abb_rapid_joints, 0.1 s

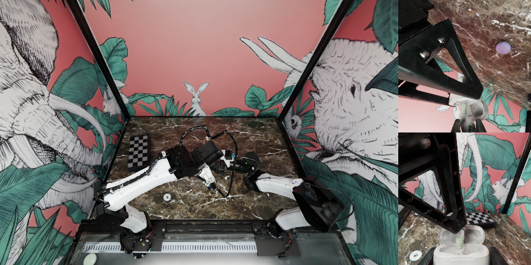R joints 35 83 31 60 -45 -4, 240 12 248, 17 98 9, 97 -19 17, 49. L joints -62 85 93 -68 -29 101, 226 35 283, 62 -18 -76, -25 88 -41, 13. Camera -126 53 887, 63 -1 -77, 0 -100 0
T_ROB_R: MoveAbsJ [34.9,82.8,30.9,59.8,-45.0,-3.9], vmax, fine, tool0;
T_ROB_R: g_MoveTo 49.1;
T_ROB_L: MoveAbsJ [-62.4,85.2,93.4,-68.3,-28.9,100.9], vmax, fine, tool0;
T_ROB_L: g_MoveTo 13.4;

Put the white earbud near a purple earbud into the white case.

T_ROB_R: MoveAbsJ [34.9,82.8,30.9,59.7,-45.0,-3.9], vmax, fine, tool0;
T_ROB_R: g_MoveTo 38.2;
T_ROB_L: MoveAbsJ [-63.0,84.8,92.0,-67.8,-29.0,101.4], vmax, fine, tool0;
T_ROB_L: g_MoveTo 9.8;
